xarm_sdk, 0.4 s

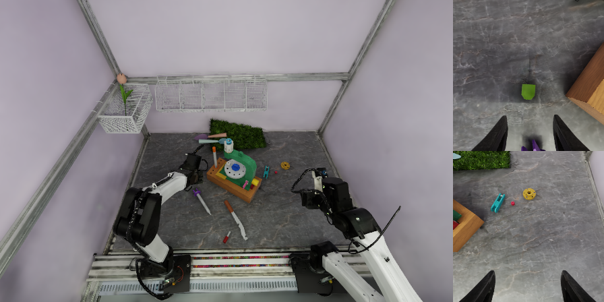R 221 -283 203, 72 -1 -70, 0 -100 0, 66. L 380 216 71, 52 4 -85, 6 -100 -1, 46. Camera -113 59 888, 63 -1 -78, -2 -100 0
right.set_servo_cartesian([220.8, -282.7, 203.2, 179.6, -45.8, 0.0])
right.set_gripper_position(616)
left.set_servo_cartesian([380.4, 215.6, 71.1, -179.6, -31.7, 3.5])
left.set_gripper_position(426)

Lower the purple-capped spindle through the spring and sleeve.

right.set_gripper_position(619)
left.set_servo_cartesian([331.5, 206.4, 107.6, -179.0, -40.9, 19.2])
left.set_gripper_position(375)
